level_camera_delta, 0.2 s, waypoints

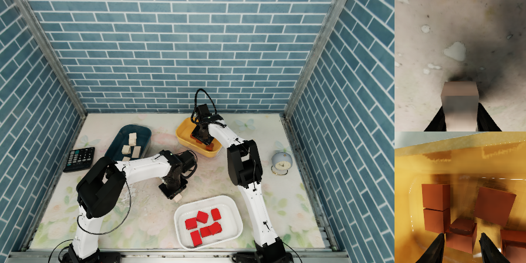R 22 863 676, -17 90 39, 83 34 -44, 44. L -90 880 390, 0 100 -1, 75 1 66, 37. Camera 901, 0 77 64, 100 -1 0

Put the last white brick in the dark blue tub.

R500500500500500500499 L497481500501501500479
